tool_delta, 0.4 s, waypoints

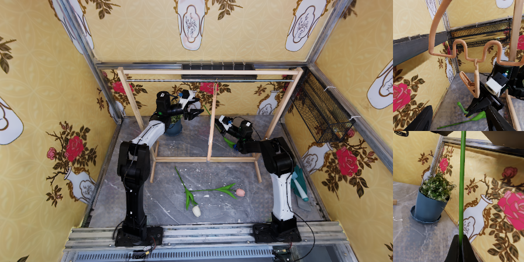R 109 704 665, -82 -9 57, 55 -42 72, 4. L 17 569 641, 96 2 29, 29 18 -94, 66. Camera 894, 0 77 64, 100 -1 0

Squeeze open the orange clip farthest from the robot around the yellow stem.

R527502493502507499496 L500500500500500500501
